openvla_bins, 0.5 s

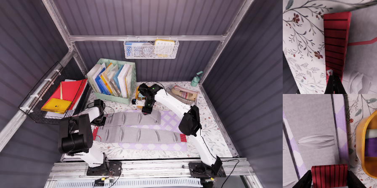R 33 125 790, -18 61 77, 19 -75 63, 54. L -338 233 803, -38 57 73, 92 27 26, 0. Camera 798, 0 -63 -78

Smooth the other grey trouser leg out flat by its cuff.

143 122 117 127 126 129 153 128 128 128 128 128 128 0
